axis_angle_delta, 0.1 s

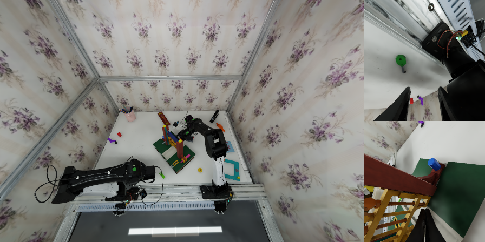R 340 -32 106, -22 80 -56, 76 -22 -61, 0. L 61 220 111, 12 34 -93, -68 72 18, 46. Camera -128 -71 883, 65 -1 -76, -2 -100 0

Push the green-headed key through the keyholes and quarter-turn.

right position: 0.0 0.0 0.0
left position: 2.1 -3.9 -3.0; rotation: -0.63 -0.42 -0.65 12.8; gripper: 4.6
